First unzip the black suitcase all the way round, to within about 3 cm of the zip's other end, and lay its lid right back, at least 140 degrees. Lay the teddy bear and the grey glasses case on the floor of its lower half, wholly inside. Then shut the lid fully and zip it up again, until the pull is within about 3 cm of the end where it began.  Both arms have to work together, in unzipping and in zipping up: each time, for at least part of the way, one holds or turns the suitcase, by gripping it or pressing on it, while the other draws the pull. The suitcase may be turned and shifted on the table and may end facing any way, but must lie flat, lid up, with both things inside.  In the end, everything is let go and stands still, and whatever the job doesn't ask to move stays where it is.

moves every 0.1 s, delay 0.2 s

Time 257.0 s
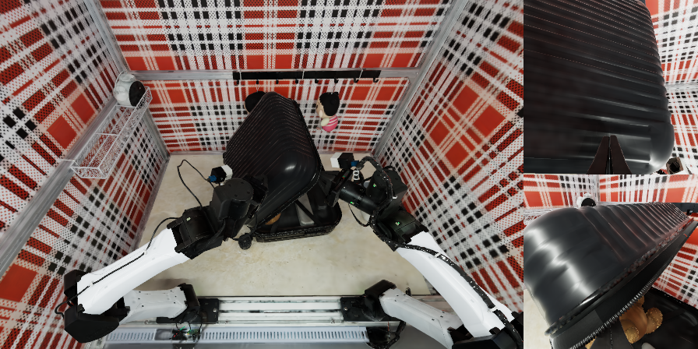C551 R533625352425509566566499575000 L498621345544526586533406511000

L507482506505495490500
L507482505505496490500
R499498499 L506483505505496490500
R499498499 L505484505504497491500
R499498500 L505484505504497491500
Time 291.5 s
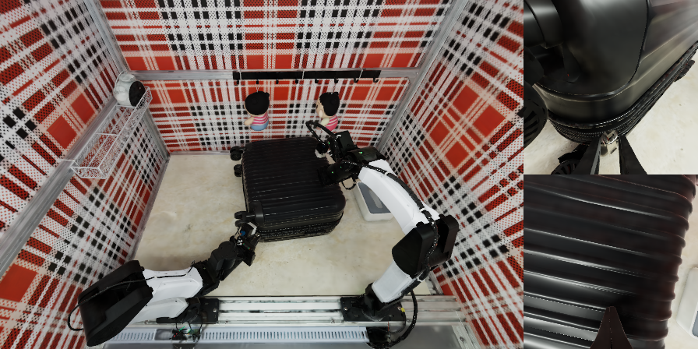C551 R552664376484589542594501535000 L490694336560535572577499436016

R508534479484501493500 L502501500
R508534479484501493500 L502501500
R508534479484501493500 L502501500
R508534479484501493500 L502501500
R508534479484501493500 L502501499
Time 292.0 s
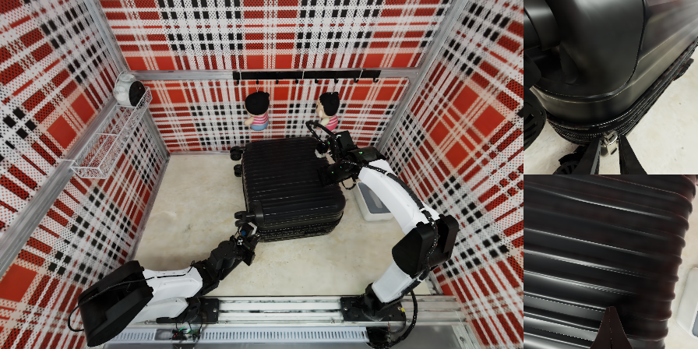C551 R552664376484589542594501535000 L490694336561535571576500435016

R508534479484501493500
R508534479484501493500
R508534479484501493500
R508534479484501493500
R508534479484501493500 L501501499500501500484
R508534479484501493500 L501501499500501500484
R508534479484501493500 L501500500500500500492
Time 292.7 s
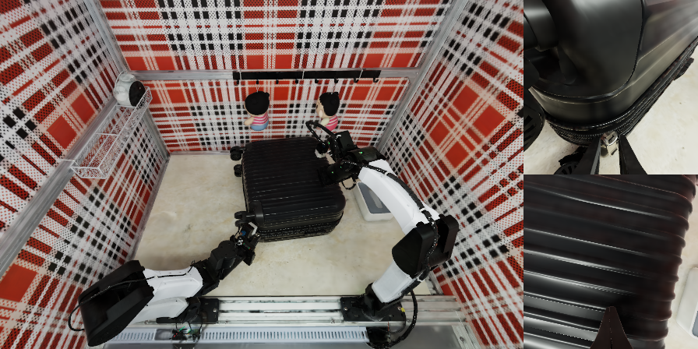C551 R552664376484589542594501535000 L491694336561535571576500435008

R508534479484501493500 L501500500500500500492
R508534479484501493500 L501500500500500500492
R508534479484501493500
R508534479484501493500
R508534479484501493500
R508534479484501493500
R508534479484501493500
R508534479484501493500
R508534479484501493500
R508534479484501493500
R508534479484501493500 L499497503502492499492
R508534479484501493500 L497493506504485497492
R508534479484501493500 L497491506505481495492
R508534479484501493500 L496489506506479494492
R508534479484501493500 L495489507507478493492
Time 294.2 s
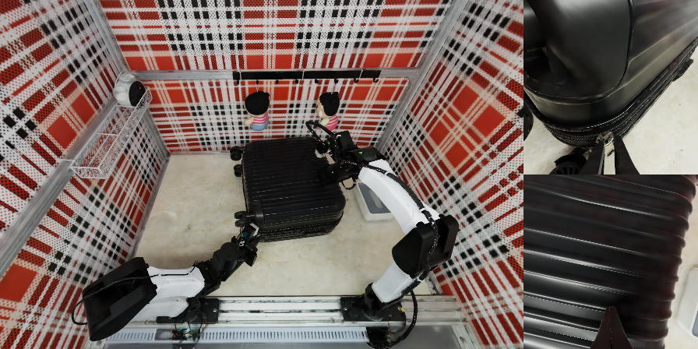C551 R552664376484589542594501535000 L492694335559533574578500438008

R508534479484501493500 L495490508508478493492
R508534479484501493500 L495492509509478494492
R508534479484501493500 L494493509508477494492
R508534479484501493500 L492496507507476496492
R508534479484501493500 L489500506506474498492
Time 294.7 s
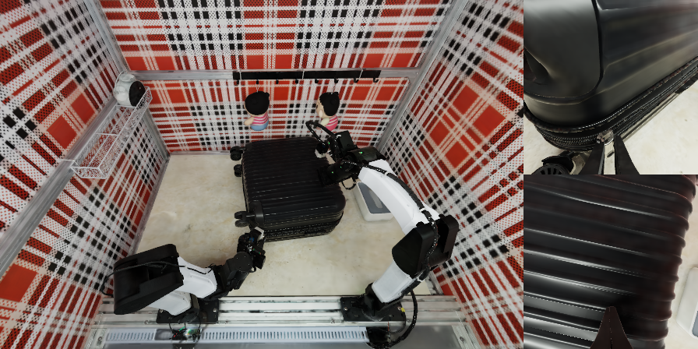C551 R552664376484589542594501535000 L497694334548526584587500450008

R508534479484501493500 L489502506505473500492
R508534479484501493500 L489504506504473502492
R508534479484501493500 L491505506502475503492
R508534479484501493500 L492505505501476503492
R508534479484501493500 L494505505501479503492
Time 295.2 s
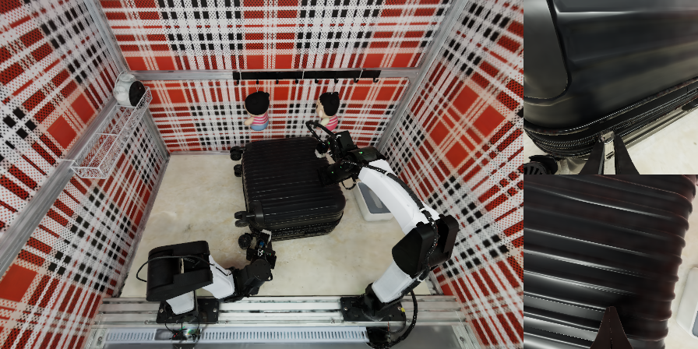C551 R552664376484589542594501535000 L502694335532522592595500467008

R508534479484501493500 L496505505500481502492
R508534479484501493500 L504505505500485502492
R508534479484501493500 L513505505499490501492
R508534479484501493500 L519504506500492501493
R508534479484501493500 L524504506500495501493
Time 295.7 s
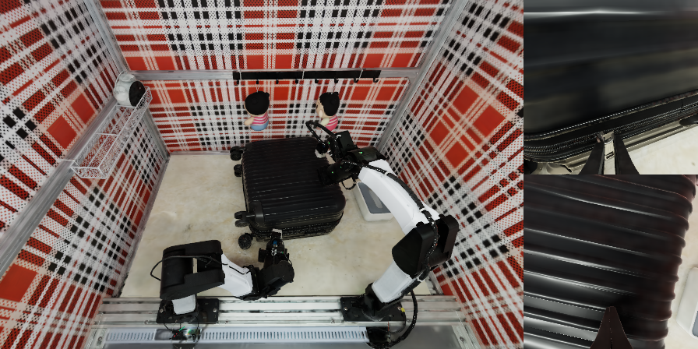C551 R552664376484589542594501535000 L510694335519523596598500481008

R508534479484501493500 L528503505500497501492
R508534479484501493500 L531503504
R508534479484501493500 L533503503
R508534479484501493500 L535502503
R508534479484501493500 L535502502498501502492
